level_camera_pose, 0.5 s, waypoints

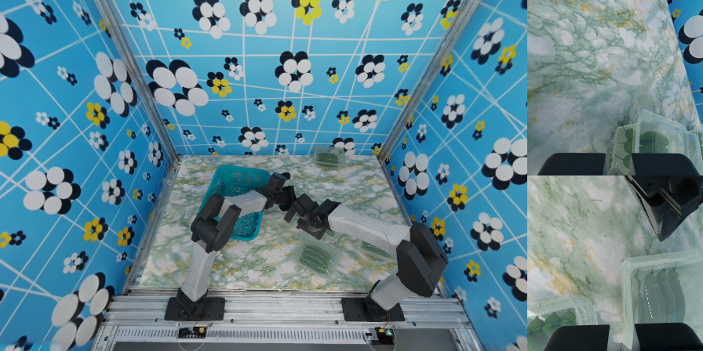R 212 799 372, 4 94 35, 55 -31 78, 0. L 150 822 490, 75 59 29, 66 -69 -29, 0. Camera 875, -1 77 64, 100 1 0
R553700343504594535555469578000 L537705372575559529566431471000

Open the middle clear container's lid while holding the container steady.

R553704343503593537551467579000 L543711373582555514556426463000
